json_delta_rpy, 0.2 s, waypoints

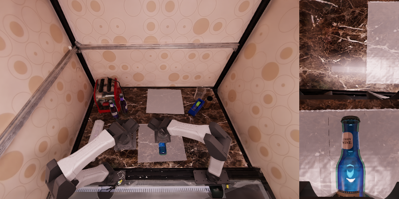R 194 -24 36, 25 -2 -97, 1 -100 2, 45. L 124 192 126, 25 2 -97, 4 -100 -1, 68. Camera -125 62 876, 64 -1 -77, -1 -100 0

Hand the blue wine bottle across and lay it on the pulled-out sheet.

{"right": {"position": {"x": -1.2, "y": 3.7, "z": -5.9}, "rotation": {"roll": -0.1, "pitch": 0.0, "yaw": 0.7}, "grip": 0.33}, "left": {"position": {"x": -0.1, "y": 0.0, "z": -0.1}, "grip": 0.93}}
